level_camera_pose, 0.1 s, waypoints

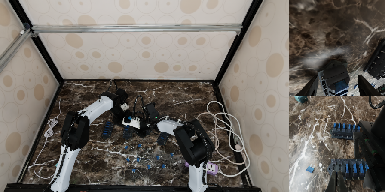R -88 856 429, -79 62 4, 4 -1 100, 4. L -108 900 493, 37 92 -13, 93 -38 -4, 65. Camera 929, -1 79 62, 100 1 0
R478714357421562504504499600004 L473725373537592487593462496065

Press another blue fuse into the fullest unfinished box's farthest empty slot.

R478714357421562504504499600000 L473724374537592489592462495066
